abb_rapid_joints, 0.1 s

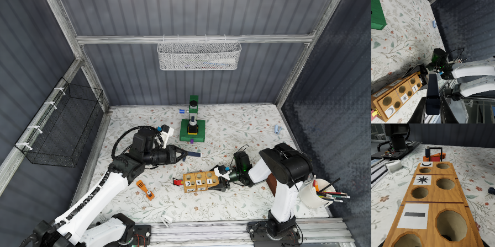R joints 19 111 25 41 -70 -45, 212 -60 35, -10 97 -24, 99 11 3, 70. L joints -30 62 52 -22 35 -40, 237 59 253, 31 -84 -44, -33 -53 78, 17. Camera -122 54 880, 63 -1 -77, -2 -100 -1
T_ROB_R: MoveAbsJ [19.2,111.4,24.9,41.4,-70.3,-45.3], vmax, fine, tool0;
T_ROB_R: g_MoveTo 70.3;
T_ROB_L: MoveAbsJ [-29.7,62.4,51.8,-21.5,35.0,-40.2], vmax, fine, tool0;
T_ROB_L: g_MoveTo 16.9;

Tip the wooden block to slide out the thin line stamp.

T_ROB_R: MoveAbsJ [19.3,111.3,24.9,40.6,-69.7,-45.1], vmax, fine, tool0;
T_ROB_R: g_MoveTo 29.1;
T_ROB_L: g_MoveTo 0.0;
